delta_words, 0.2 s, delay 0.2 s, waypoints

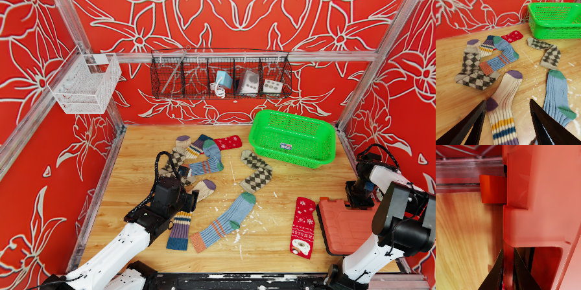R 518 834 413, 15 99 2, -3 2 -100, 12. L -114 738 421, 27 59 76, 94 0 -34, 70. Camera 875, -1 76 65, 100 1 0

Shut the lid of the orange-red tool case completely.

R left 9 near 7 tipnear 2 ccw 6 tipleft 1 close 12 L down 1 tipaway 0 open 1
